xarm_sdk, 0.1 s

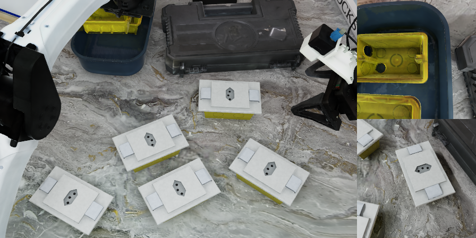R 318 -223 163, 32 69 -65, 91 -42 -1, 85. L 553 91 137, 56 2 -83, -13 -99 -11, 6. Camera -110 3 746, 54 -1 -84, -1 -100 1
right.set_servo_cartesian([317.6, -222.7, 163.4, -179.2, -49.6, 64.3])
right.set_gripper_position(803)
left.set_servo_cartesian([552.8, 91.1, 136.7, -172.4, -33.0, -11.7])
left.set_gripper_position(59)

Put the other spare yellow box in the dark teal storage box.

right.set_servo_cartesian([317.5, -222.8, 163.1, -179.2, -49.6, 64.3])
right.set_gripper_position(813)
left.set_servo_cartesian([548.6, 93.2, 105.3, -172.4, -32.7, -12.3])
left.set_gripper_position(0)
